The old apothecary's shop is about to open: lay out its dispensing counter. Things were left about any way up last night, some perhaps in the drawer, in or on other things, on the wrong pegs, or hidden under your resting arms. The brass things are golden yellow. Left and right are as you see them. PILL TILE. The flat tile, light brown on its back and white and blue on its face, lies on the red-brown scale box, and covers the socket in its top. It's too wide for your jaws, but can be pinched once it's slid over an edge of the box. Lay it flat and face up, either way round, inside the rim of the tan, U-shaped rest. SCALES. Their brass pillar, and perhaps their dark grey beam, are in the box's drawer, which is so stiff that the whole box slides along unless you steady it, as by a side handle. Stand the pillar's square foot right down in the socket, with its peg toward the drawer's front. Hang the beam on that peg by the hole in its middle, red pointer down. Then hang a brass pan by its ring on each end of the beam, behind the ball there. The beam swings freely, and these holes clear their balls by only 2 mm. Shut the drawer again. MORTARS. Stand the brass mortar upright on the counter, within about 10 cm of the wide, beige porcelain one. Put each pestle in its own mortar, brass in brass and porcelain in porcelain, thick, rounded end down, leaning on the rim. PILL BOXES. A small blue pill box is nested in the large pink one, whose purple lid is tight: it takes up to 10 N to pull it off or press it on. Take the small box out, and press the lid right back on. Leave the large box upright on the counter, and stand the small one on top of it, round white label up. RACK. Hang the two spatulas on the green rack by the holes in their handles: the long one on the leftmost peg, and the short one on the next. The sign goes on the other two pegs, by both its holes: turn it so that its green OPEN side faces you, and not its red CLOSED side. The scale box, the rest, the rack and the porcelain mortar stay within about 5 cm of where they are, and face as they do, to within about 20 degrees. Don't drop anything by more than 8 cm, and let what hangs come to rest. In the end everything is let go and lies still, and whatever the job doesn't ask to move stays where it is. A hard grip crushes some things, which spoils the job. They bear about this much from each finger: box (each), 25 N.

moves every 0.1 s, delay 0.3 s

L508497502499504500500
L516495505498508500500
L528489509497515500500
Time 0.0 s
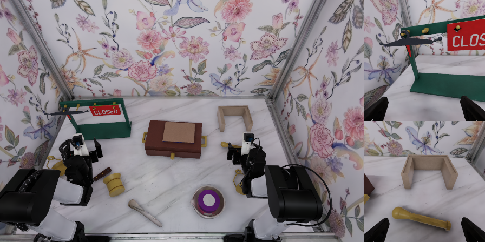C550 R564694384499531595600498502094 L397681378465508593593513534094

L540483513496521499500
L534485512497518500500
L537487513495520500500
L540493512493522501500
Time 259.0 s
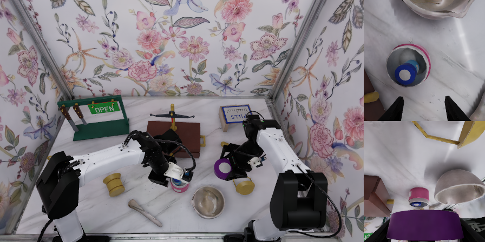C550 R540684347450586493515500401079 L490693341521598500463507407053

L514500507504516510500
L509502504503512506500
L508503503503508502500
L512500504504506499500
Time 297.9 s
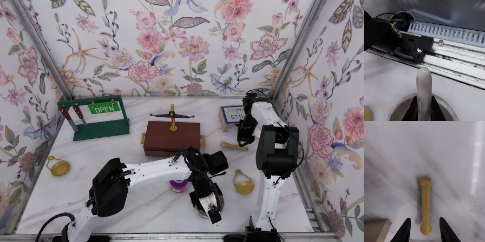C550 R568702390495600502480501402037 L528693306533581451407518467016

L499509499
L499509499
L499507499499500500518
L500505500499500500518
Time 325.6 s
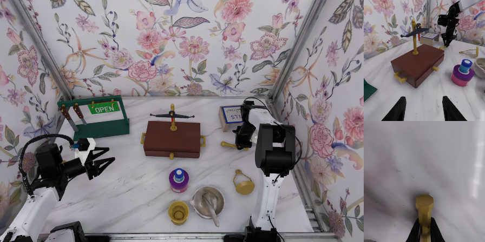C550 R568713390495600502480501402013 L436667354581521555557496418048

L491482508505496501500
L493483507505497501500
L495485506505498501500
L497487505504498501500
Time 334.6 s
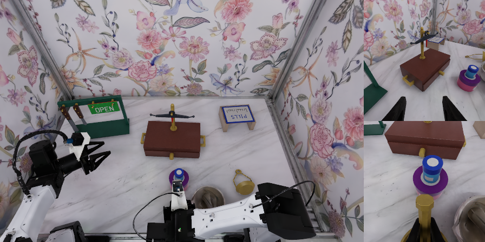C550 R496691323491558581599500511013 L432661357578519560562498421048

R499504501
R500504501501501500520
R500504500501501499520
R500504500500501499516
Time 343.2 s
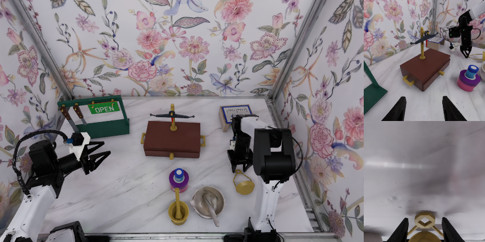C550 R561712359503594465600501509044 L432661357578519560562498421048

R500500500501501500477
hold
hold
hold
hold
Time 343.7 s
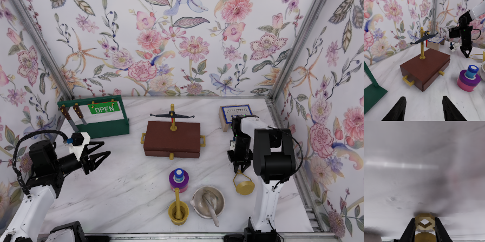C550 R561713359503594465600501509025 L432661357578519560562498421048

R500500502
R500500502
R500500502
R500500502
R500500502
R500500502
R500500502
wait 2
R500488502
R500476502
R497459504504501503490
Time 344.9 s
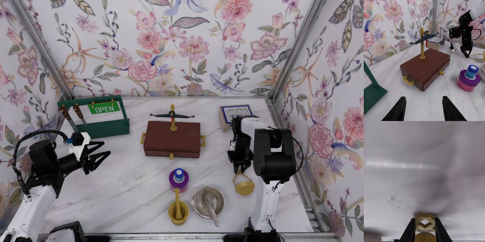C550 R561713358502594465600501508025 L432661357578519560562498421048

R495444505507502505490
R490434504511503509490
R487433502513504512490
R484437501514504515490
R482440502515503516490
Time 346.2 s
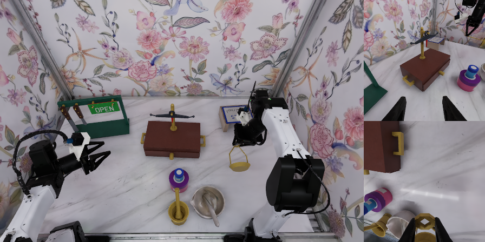C550 R553674369472596509596527504025 L432661357578519560562498421048

R478450516527492515490
R478453517528491515490
R478460516527490515490
R478465517527489514490
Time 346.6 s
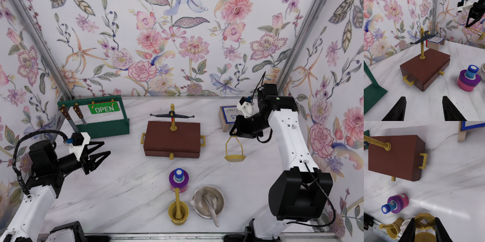C550 R548660373457586529590541513025 L432661357578519560562498421048

R478468518529488513490
R478469518530487513490
R478471518532486512490
R479471519533485512490
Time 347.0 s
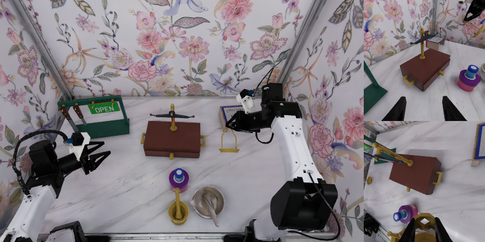C550 R543653377444571542583549527025 L432661357578519560562498421048

R479474519534484511490
R479476519535484510490
R479480518535483509490
R480482517536483508490
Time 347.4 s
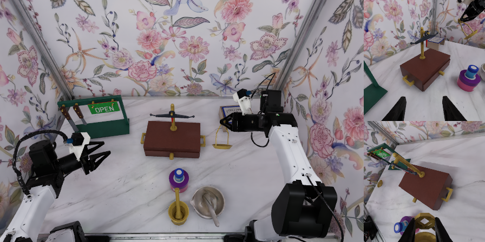C550 R538653380434557549575552541025 L432661357578519560562498421048

R479486518535481507490
R479493518534481506490
R479496517534480505490
R479496514534480504490
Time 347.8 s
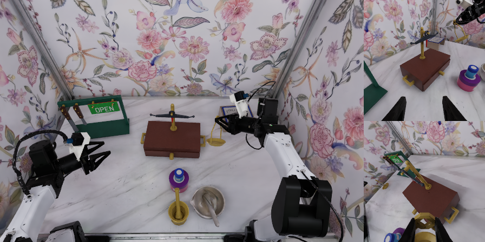C550 R534654385423538552564547561025 L432661357578519560562498421048

R478494512535479504490
R478494510535479503490
R479496508533479502490
R479497506531480501490
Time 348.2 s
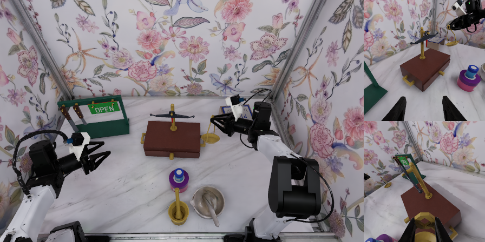C550 R530660390414521546551536578025 L432661357578519560562498421048

R478494506527484500490
R478488506524488500490
R481484505520491500490
R484485505515494500490
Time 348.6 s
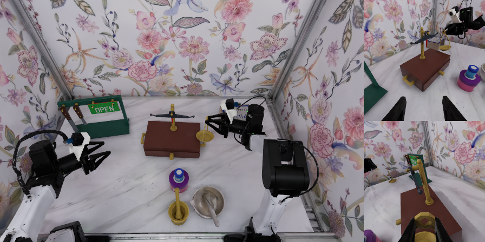C550 R525667394406508532533518593025 L432661357578519560562498421048

R486488506511497500490
R486490506508498500490
R487492507507499500490
R488493508506500500490
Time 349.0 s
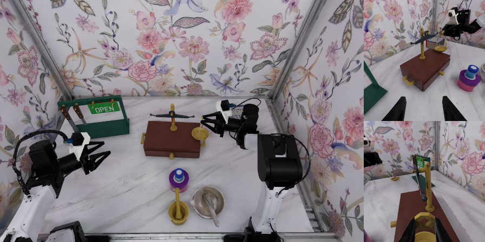C550 R520667395403504525525505597025 L432661357578519560562498421048

R489493509505500500490
R489492510505501500490
R491491510504501500490
R493491509504501500490
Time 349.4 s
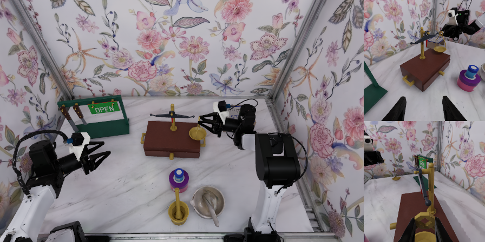C550 R518667394403503523523503597025 L432661357578519560562498421048

R495491509504501500490
R496492509504502500490
R496492509504502500490
R496492509504501500490
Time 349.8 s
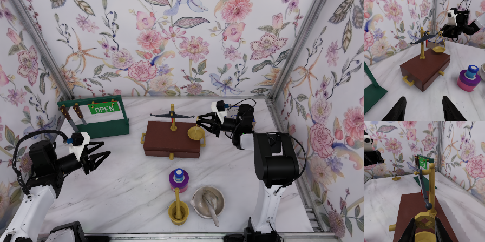C550 R516667395403503523523502597025 L432661357578519560562498421048

R496493507503501500490
R497496504
R499499501
hold
hold
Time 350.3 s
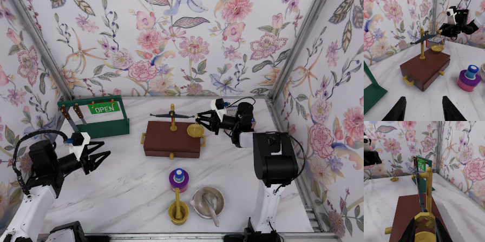C550 R515666396403502524524500597025 L432661357578519560562498421048

hold
R499500500
R497501500
R496501500
R495502500
R495502501
R495501501
R495501502
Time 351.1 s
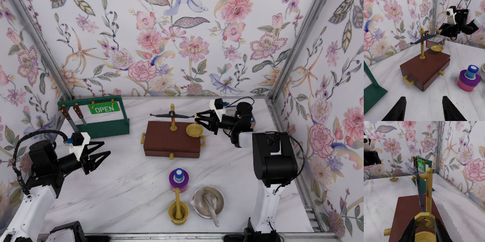C550 R514665396403502524524499597025 L432661357578519560562498421048

R494500502
R494500502
R494500502
R494501502
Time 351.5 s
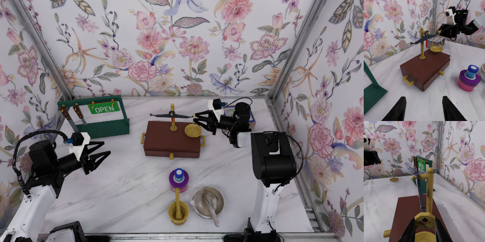C550 R513666397403502523523500597025 L432661357578519560562498421048

R493502502
R492503501
R492503501
R494501501
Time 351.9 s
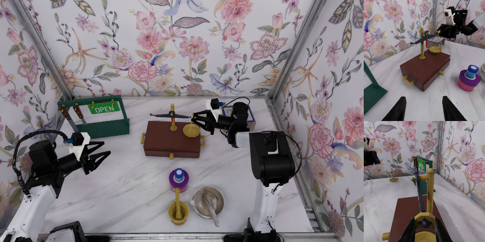C550 R511666397403502523523500597025 L432661357578519560562498421048

R497500501
hold
hold
hold
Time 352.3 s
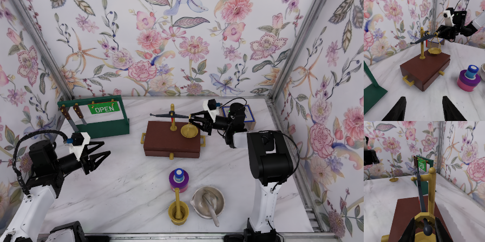C550 R508667397403502523523500597025 L432661357578519560562498421048

hold
R499502500
R498505500
R497506500
R497508500
R496508500
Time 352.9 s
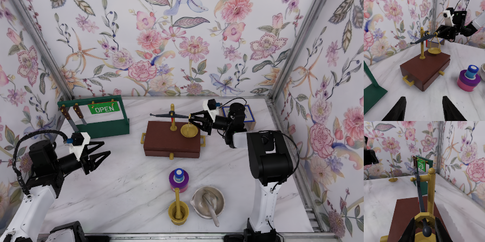C550 R508667397403502524524499597025 L432661357578519560562498421048

R497507499
R498505499
R499503499
R500502499
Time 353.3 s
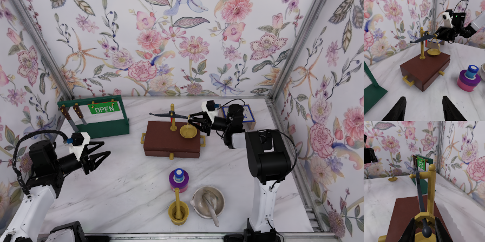C550 R507669398403502524524499597025 L432661357578519560562498421048

R500503498
R500503498499500499521
R500503498499500499521
R500503498499500499519
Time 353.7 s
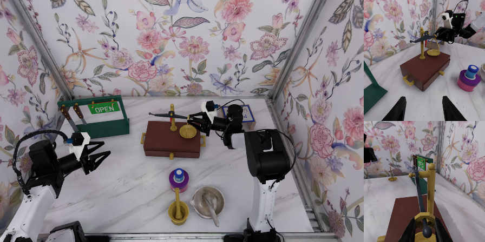C550 R507670398403502524524499597025 L432661357578519560562498421048

R500503498
R500502499
R500502499
hold
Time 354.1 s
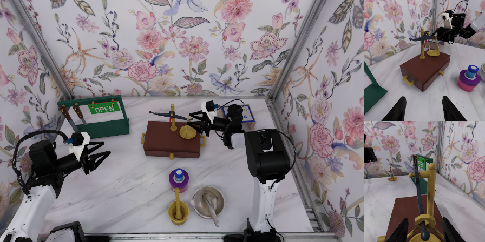C550 R507670398403502524524499597044 L432661357578519560562498421048

hold
hold
hold
R500498499
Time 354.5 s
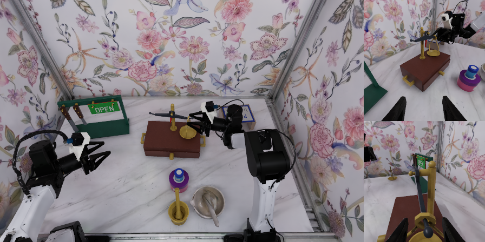C550 R507671398403503524524500597044 L432661357578519560562498421048

R500498499
R500497499
R500497499
R500497500
R500497500
R500497500
R500497500
R500497500
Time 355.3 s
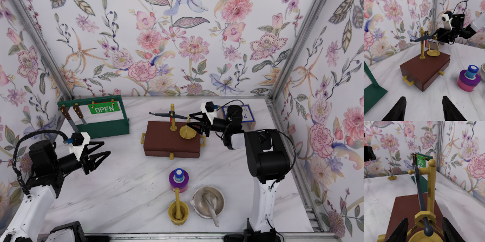C550 R507671398403503524524500597044 L432661357578519560562498421048

R511497497 L494502500499497500500
R522498494 L489504500499494500500
R532499491 L479508500497488501500
R540500491 L473512498495484501500
R534500491 L466519498492480501500
R525501490501497500500 L463524498489477501500
R516502491500496500500 L462526498488476500500
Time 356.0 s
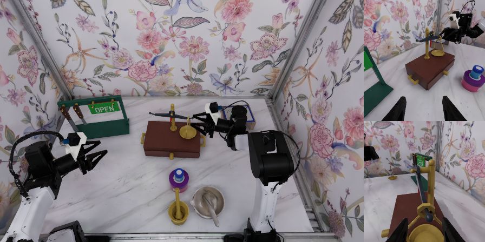C550 R513670396403503525526500597044 L428661358573519566567500426048

R513503492500496500500 L461527497488476500500
R511503494499497500500 L460527497488476500500
R510503494 L459527497488475500500
R507502495 L460527497489475500500
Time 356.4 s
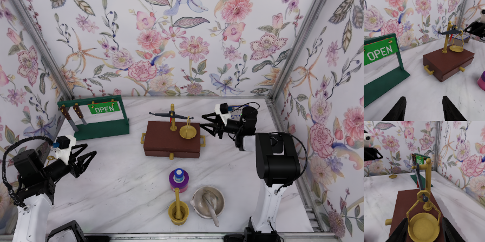C550 R520670395403503525525499597044 L416664357556524580582498443048

R505502496 L459527496489475500500
R504503497 L458526496489475500500
R504503498 L457525496489474501500
R504503498 L457525496489474501500
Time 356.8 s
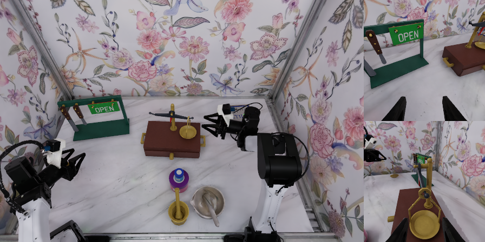C550 R522669394403503525524498597044 L403669357534531589594495465048

R504503498 L457526496490474501500
R502503499 L456524496490474501500
R501502499 L458521496492476501500
L464516497494480502500
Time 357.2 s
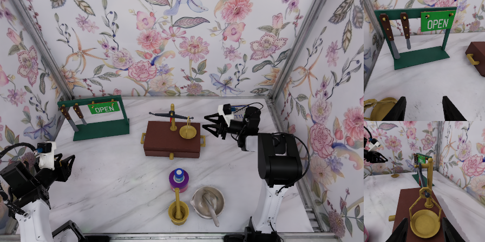C550 R523670393403503524524499597044 L391674356512539591599495489048

L469512497496482502500
L474510498497485503500
L476508498497486503500
L479507498498488503500
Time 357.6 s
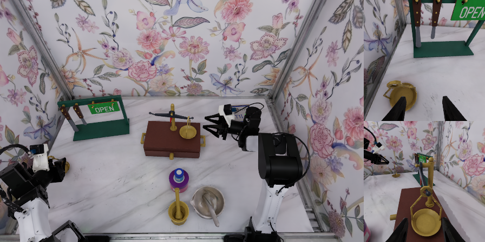C550 R523670393403503523523499597044 L381679355493547588599494510048

L482506498498490502500
L484505499499491502500
L484506499499491502500
L484505499499491503500
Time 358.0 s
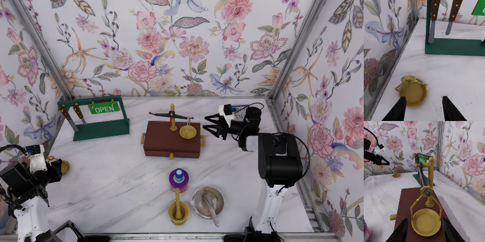C550 R523670393403503523523499597044 L375681354483550585598496522048

L485504499499492503500
L489504499499494502500
L493503499500496502500
L494502499500497502500
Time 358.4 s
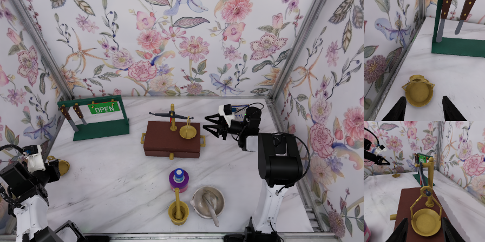C550 R523670393403503523523499597044 L372683354478551583596497528048

L495501500500498502500
L496501500
L496501500
L496501500
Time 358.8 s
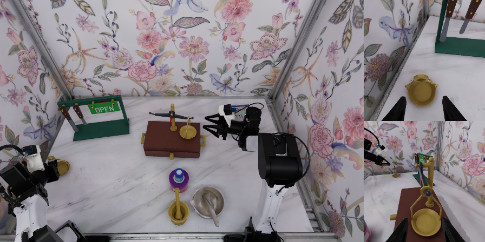C550 R523670393403503523523499597044 L371683354476552582595497530048

L498501500
L499502499
hold
hold
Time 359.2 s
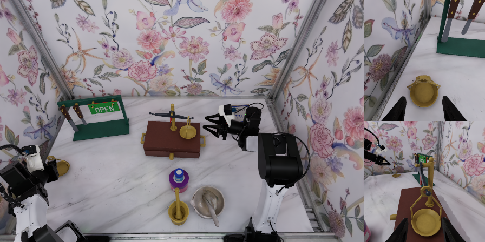C550 R523670393403503523523499597044 L370683354474551582595499531048

hold
hold
L498504507501499500500
L496507513
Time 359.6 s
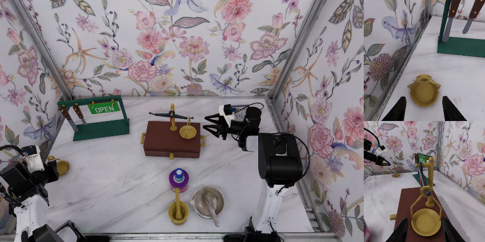C550 R523670393403503523523499597044 L370684354473551582595499532048

L496507513
L496504514
L496499513502499501500
L497499514
L497500512
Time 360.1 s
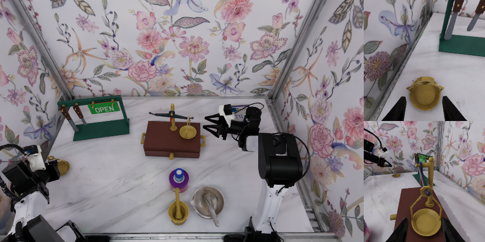C550 R523670393403503523523499597044 L369687356473553580594498533048

L496497512503499502500
L496496512503499502500
L497496513503500502500
L498497511
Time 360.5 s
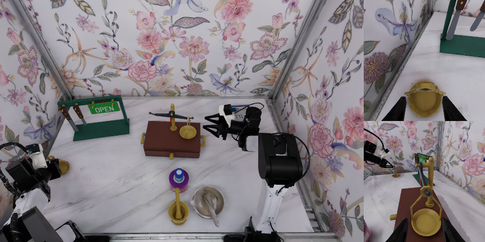C550 R523670393403503523523499597044 L368689359473553580594498534048

L498496508
L499494506
L500494505
L500495505
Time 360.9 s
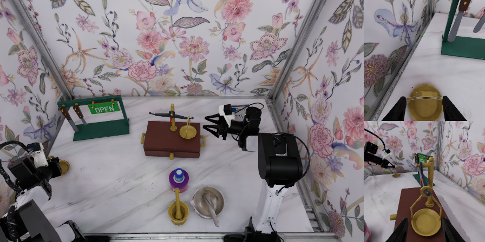C550 R523670393403503523523499597044 L367690361472552580594498534048

L501495504
L501496504
L500496503500500500460
L499496502500500500460
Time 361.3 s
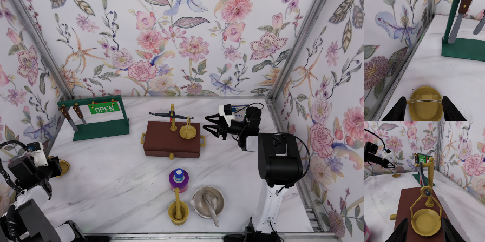C550 R523670393403503523523499597044 L367690362471551581594499534048

L498496502500500500473
L499497501500500500476
L500499500500500500476
L500501499499500499476
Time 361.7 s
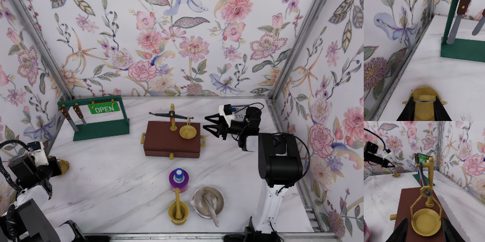C550 R523670393403503523523499597044 L367689362471551581594499534024

hold
hold
hold
hold
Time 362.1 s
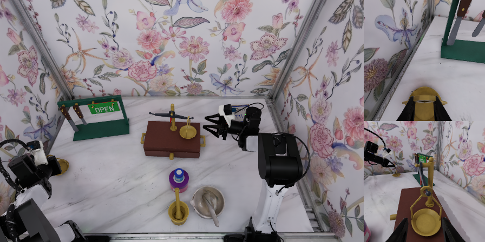C550 R523670393403503523523499597044 L367689362471551581594499534024

hold
hold
L500487501
L501475501
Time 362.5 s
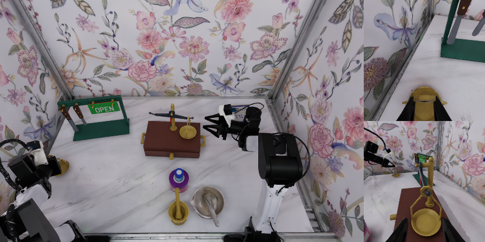C550 R523670393403503523523499597044 L367689362472552581594498534024

L510466503501506501490
L520465504501511501490
L536479506499518499490
L547492508497524499490
L553499508497527499490
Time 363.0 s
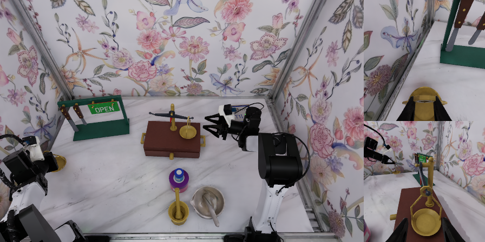C550 R523670393403503523523499597044 L366680364472549582594499533024

L553497509498528499490
L552492510499529500490
L552489510501529501490
L552491510500529501490
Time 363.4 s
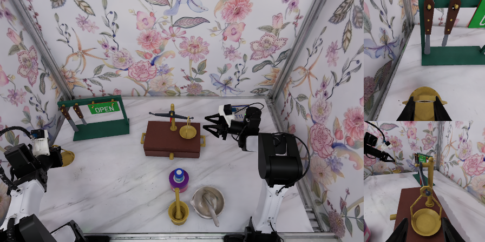C550 R523670393403503523523499597044 L378676367490551585599498513024

L553496509499530500490
L552496509499530500490
L551495509499529500490
L552494508499529500490
